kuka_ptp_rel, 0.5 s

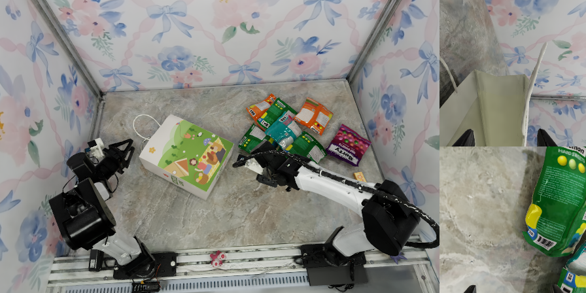R joints 41 86 54 -33 17 -31, 288 -117 95, 49 5 -87, 82 -37 44, 52. L joints 31 97 34 40 62 -65, 385 361 136, 82 -54 -18, 11 -16 98, 45. Camera -103 46 970, 49 0 -87, -5 -100 -2

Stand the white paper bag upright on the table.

R: PTP_REL {A1 7.10, A2 1.74, A3 -20.30, A4 16.64, A5 29.80, A6 3.96}
R: GRIP(51.7)
L: PTP_REL {A1 -0.08, A2 2.04, A3 -0.38, A4 2.61, A5 -0.06, A6 -1.77}
L: GRIP(44.6)
